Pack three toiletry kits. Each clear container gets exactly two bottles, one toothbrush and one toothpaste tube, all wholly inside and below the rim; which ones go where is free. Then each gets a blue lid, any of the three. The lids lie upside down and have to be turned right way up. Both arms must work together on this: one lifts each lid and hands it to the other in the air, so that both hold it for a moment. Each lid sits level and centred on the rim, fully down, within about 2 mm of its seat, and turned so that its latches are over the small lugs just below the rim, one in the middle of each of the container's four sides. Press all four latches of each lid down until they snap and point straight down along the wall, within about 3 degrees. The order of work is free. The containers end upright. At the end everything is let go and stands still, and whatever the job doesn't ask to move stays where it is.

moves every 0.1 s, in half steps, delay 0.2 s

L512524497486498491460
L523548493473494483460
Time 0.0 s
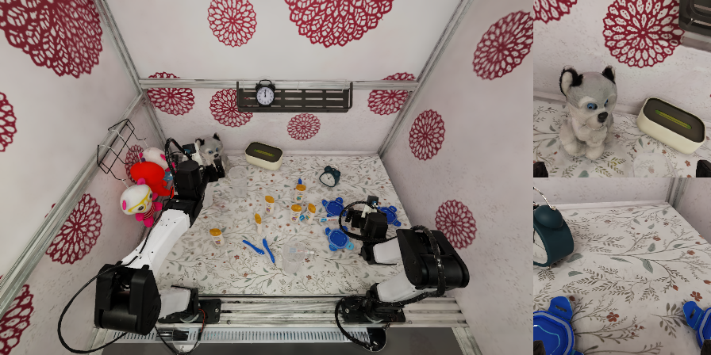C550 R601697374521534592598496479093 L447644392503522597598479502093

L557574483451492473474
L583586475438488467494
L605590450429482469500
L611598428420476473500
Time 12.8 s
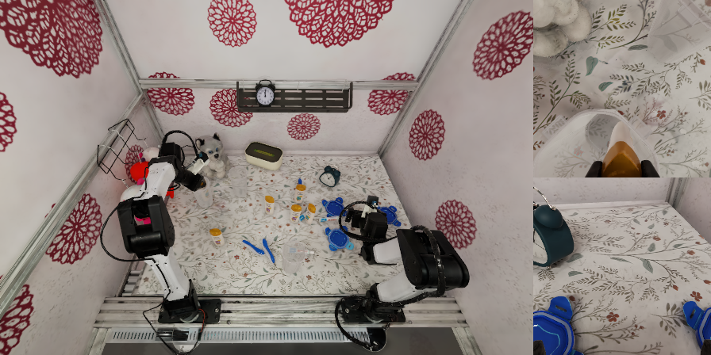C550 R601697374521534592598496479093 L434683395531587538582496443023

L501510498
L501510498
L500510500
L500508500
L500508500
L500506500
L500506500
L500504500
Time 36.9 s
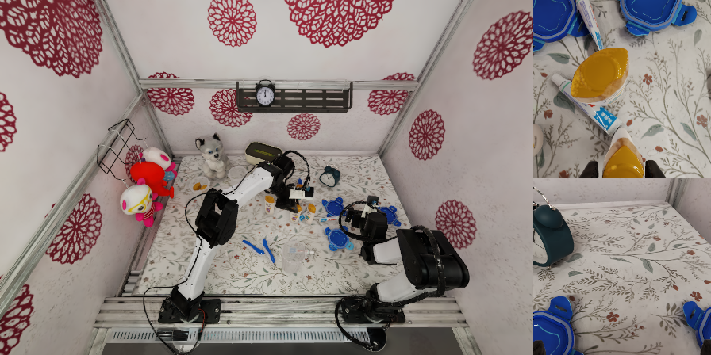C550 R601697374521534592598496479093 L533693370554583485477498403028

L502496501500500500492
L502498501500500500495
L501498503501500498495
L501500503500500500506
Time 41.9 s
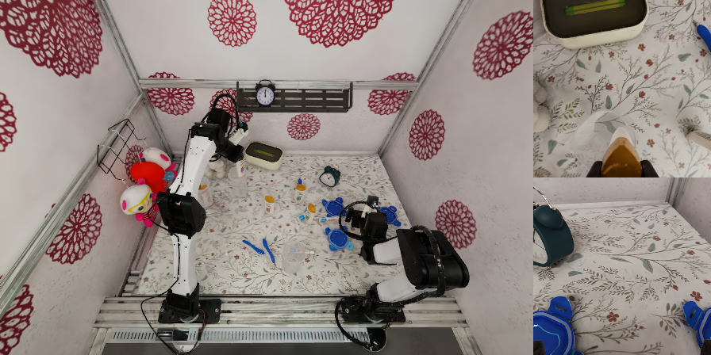C550 R601697374521534592598496479093 L474656410533584542581497442022

L499510502
L499514502
L500510500
L502506501
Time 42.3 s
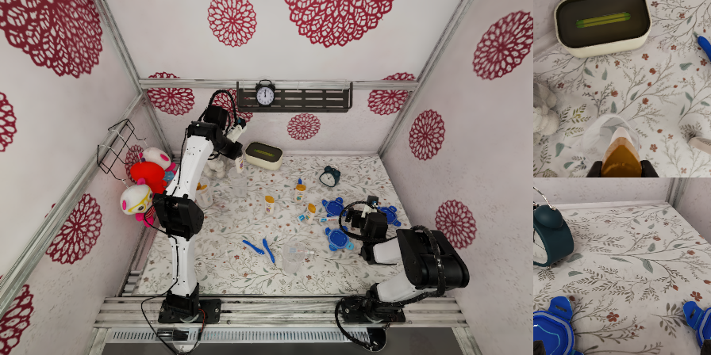C550 R601697374521534592598496479093 L473653410533582546582499443022

L502506501
L502504501
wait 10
L502504505502500501500
L503504508
L504512511504498500500
L504518511507496499500
L503528508505496498500
L501516503510494498500
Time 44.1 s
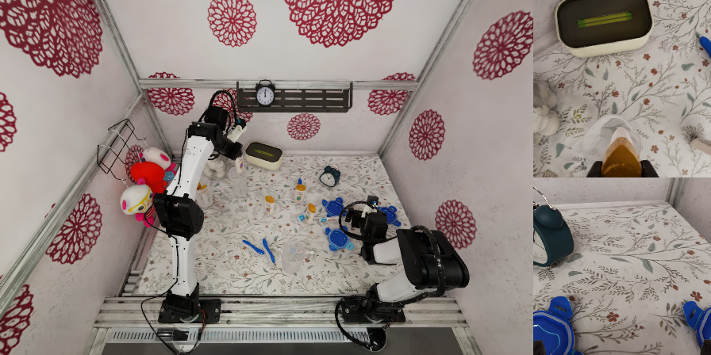C550 R601697374521534592598496479093 L473655411533583546583499444022

L501496503515496496500
L502488501518496495500
L503494504518498495500
L500506504515498496500
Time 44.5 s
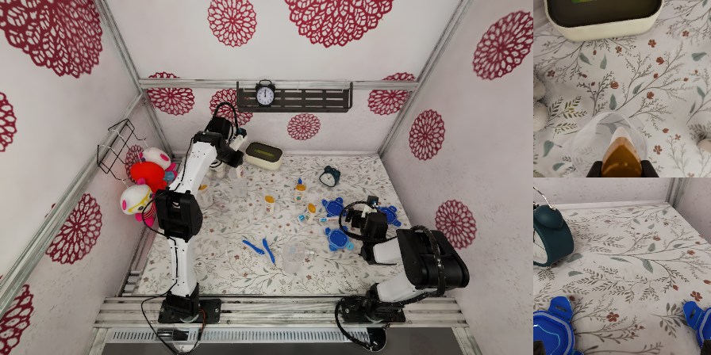C550 R601697374521534592598496479093 L473666411531585543584497446022

L500518504513498495500
L502522505511498494500
L503522504511500494500
L503520504511500494500
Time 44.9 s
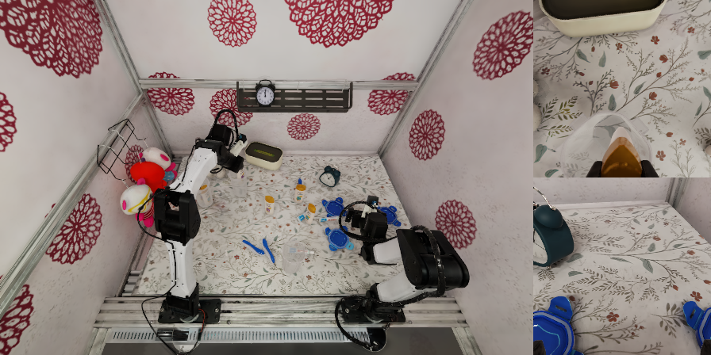C550 R601697374521534592598496479093 L473674411531584544585496447022

L502514501511502494500
L501510498510500493500
L502498496509500495500
L501490494507500494500
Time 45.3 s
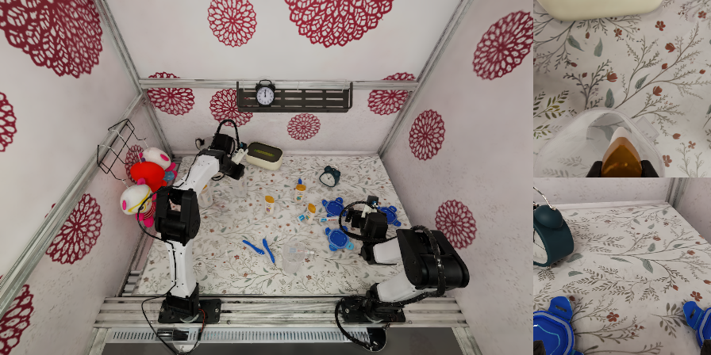C550 R601697374521534592598496479093 L473684410531585543585495447022

L500478496507502494500
L500474496507502494500
L500472496506502496500
L501472494506502496500
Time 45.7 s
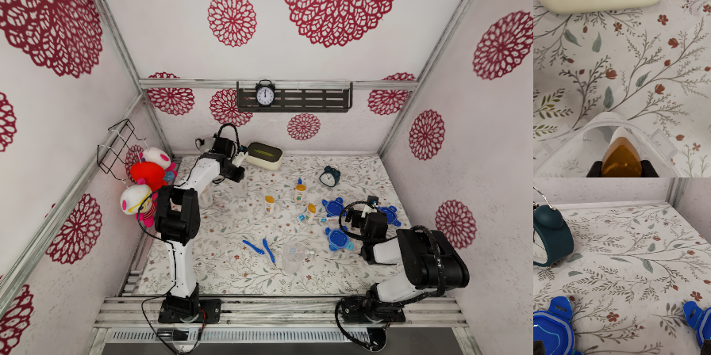C550 R601697374521534592598496479093 L473687410531585543585495447022

L501472494506502496500
L501472494506502496500
L502476496506502496500
L501482498
L501494498
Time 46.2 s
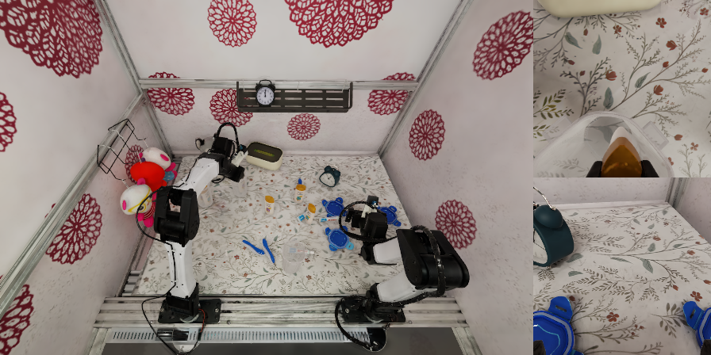C550 R601697374521534592598496479093 L472685409532584544585495447022

hold
L500506500
hold
hold
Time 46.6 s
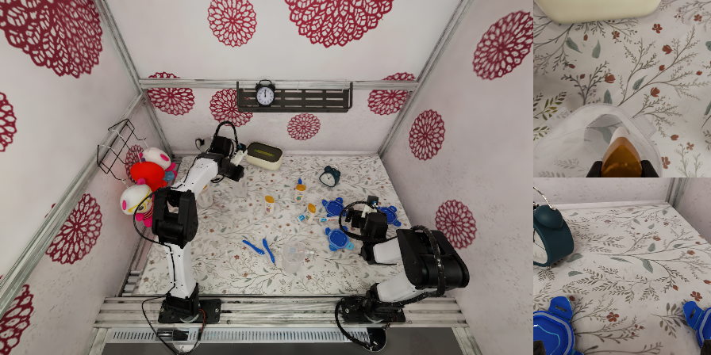C550 R601697374521534592598496479093 L473684409534583545584495447022

hold
R500500500500500500460 L499500502500500500514
R500500500500500500460 L499500502500500500509
R501504498497500501473 L500502500
R499510497496500500494 L500504496
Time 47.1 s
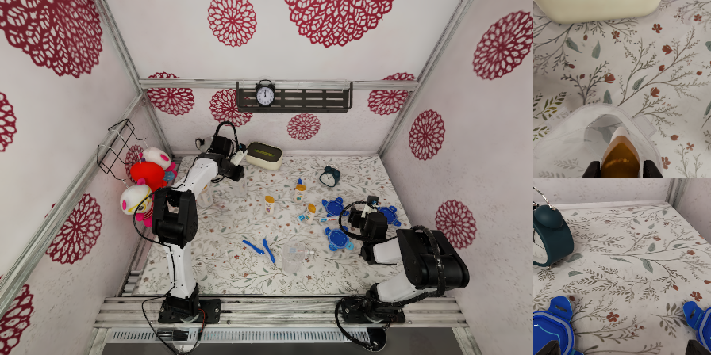C550 R601697374521534592598496479064 L473684409534583545584495447030

R488514501488496501500 L499500493495500502500
R479518508482492500500 L499496488493500501500
R458510524473484501500 L498480486492500503500
R436496538469476501500 L497464483492500503500
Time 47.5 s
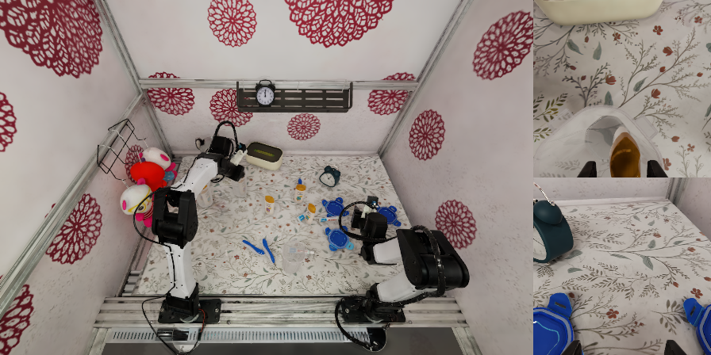C550 R601698373521537591598496479048 L473683409534583545585495447031

R411486540460468501500 L486442474492496503500
R399490532449464500500 L474430461492492503500
R392498509441462499500 L448418431494486504500
R393502492435462496500 L428410409496480505500
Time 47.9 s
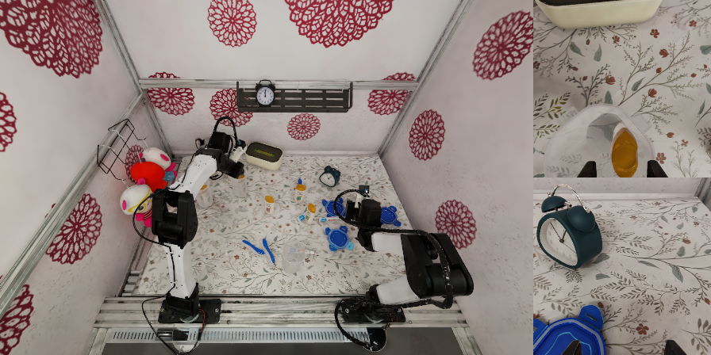C550 R592693382510546588599495491048 L472678408533583544585494447031

R397502465433462493500 L410416376496474505500
R403496452434464491500 L402434355490470507500
R411496430434464489500 L404464338486468507500
R418498415433466488500 L408480333484466506500
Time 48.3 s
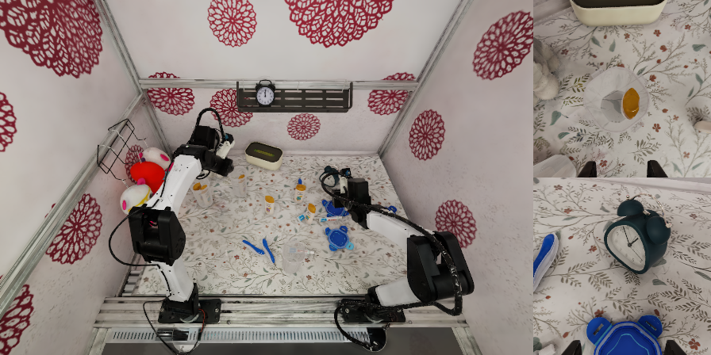C550 R574685387495563577599495511048 L462660396530581551589496454031

R429500396429466487500 L417502324484466506500
R435496385428468484500 L422512322487464505500
R446498384431470483500 L436526335487468505500
R454502386436472481500 L445534353488470503500
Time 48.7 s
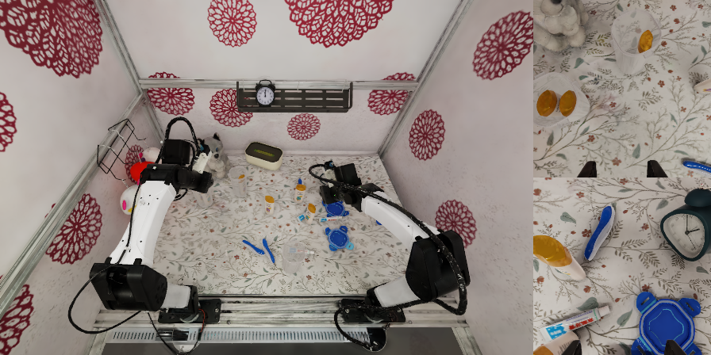C550 R560678380485580558595496529048 L448652370521581555595498468031

R469510415451478486500 L463538396488478503500
R477510441468484489500 L474540428488482503500
R491510463479490492500 L486534465488488503500
R494508475486494496500 L489530481486492502500
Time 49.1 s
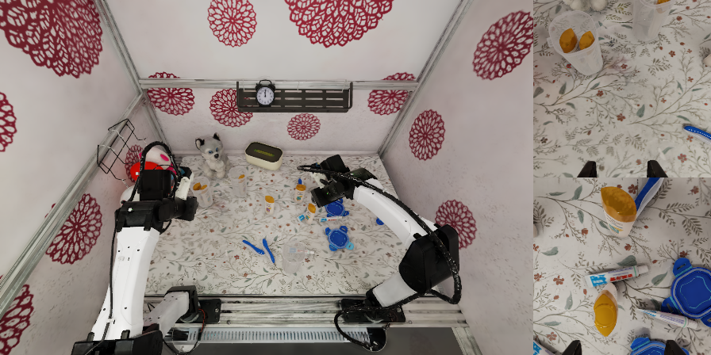C550 R551675371484591538591498541048 L441652349514580559598499479031

R497504483490496498500 L491524491488492501500
R498504486492496498500 L490524493488494501500
R497504488492496498500 L492524494488494501500
R496504489492496498500 L492522494488494501500
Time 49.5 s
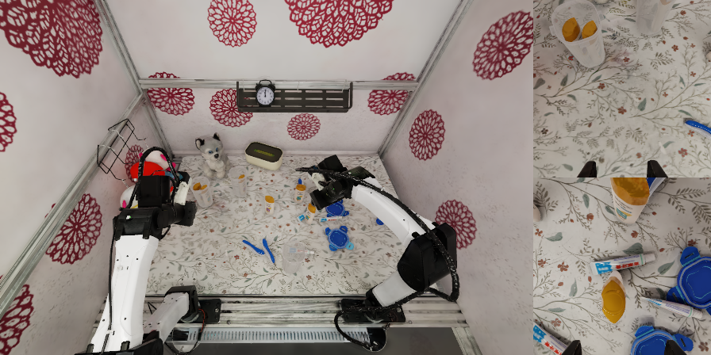C550 R551676368485593532590499543048 L440653345512580559598499482031

R495502491494496499500 L494520493488496501500
R497502492 L495514496493496501500
R498502495 L497510496
hold
